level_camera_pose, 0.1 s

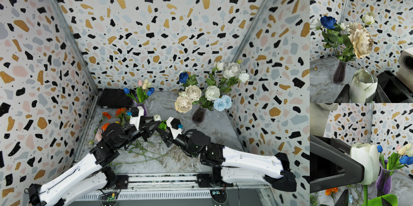R 30 524 301, -78 1 62, 62 -2 78, 37. L 12 486 306, 87 -10 49, 43 -34 -84, 29. Camera 881, 1 76 64, 100 -1 0
R508631325422501562562498578037 L503622327587490549543466416029

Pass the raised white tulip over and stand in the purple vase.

R508631325422502562562498578036 L503622327587490549543466416025
